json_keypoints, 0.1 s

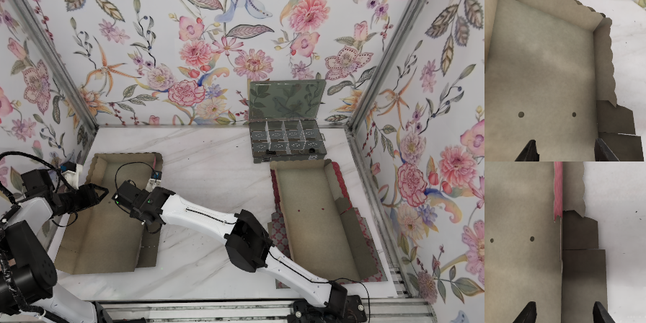R 347 213 87, 51 27 -82, -7 -94 -35, 46. L 399 369 111, 61 -40 -69, -3 -87 48, 46. Camera -108 -28 900, 60 -8 -79, -11 -99 2
{"right": {"points": [286.6, 181.4, 185.2, 349.6, 244.3, 98.2, 345.2, 182.4, 75.4]}, "left": {"points": [326.6, 417.1, 193.9, 398.6, 340.3, 127.3, 400.3, 398.0, 95.4]}}

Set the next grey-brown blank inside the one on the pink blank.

{"right": {"points": [292.5, 190.6, 163.2, 355.6, 254.3, 77.0, 351.3, 193.2, 53.6]}, "left": {"points": [326.6, 417.0, 193.9, 398.6, 340.5, 127.2, 400.3, 397.7, 95.5]}}
